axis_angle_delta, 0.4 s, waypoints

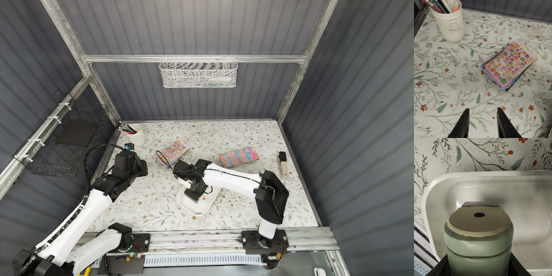R 176 -4 106, 8 10 -99, 83 -56 1, 52. L 294 253 184, 76 1 -65, 10 -99 10, 29. Camera -126 -47 876, 64 -1 -77, -2 -100 0

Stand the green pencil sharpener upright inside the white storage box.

right position: 0.5 0.6 -2.6; rotation: 0.82 -0.32 0.48 2.2; gripper: 3.8
left position: 0.0 0.0 0.0; rotation: 0.40 0.91 -0.08 0.1; gripper: 3.0
